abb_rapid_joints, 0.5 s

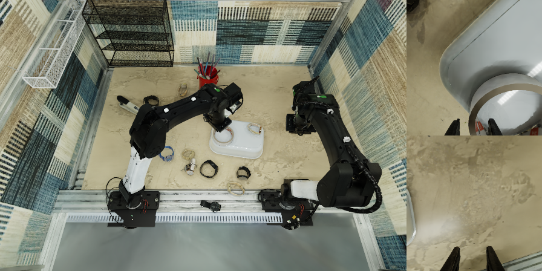R joints 1 72 63 -70 14 9, 239 -341 155, 18 -23 -95, -18 -96 20, 26. L joints -51 120 106 -67 -4 -1, 287 -31 104, 14 -8 -99, -76 -65 -6, 26. Camera -180 25 892, 47 0 -88, 0 -100 0
T_ROB_R: MoveAbsJ [1.5,71.7,63.0,-69.6,13.8,8.8], vmax, fine, tool0;
T_ROB_R: g_MoveTo 25.6;
T_ROB_L: MoveAbsJ [-51.4,119.5,105.6,-67.0,-4.2,-1.0], vmax, fine, tool0;
T_ROB_L: g_MoveTo 26.3;

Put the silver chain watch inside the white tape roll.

T_ROB_R: g_MoveTo 26.1;
T_ROB_L: MoveAbsJ [-51.5,107.6,102.3,-77.3,-1.8,-10.6], vmax, fine, tool0;
T_ROB_L: g_MoveTo 31.0;
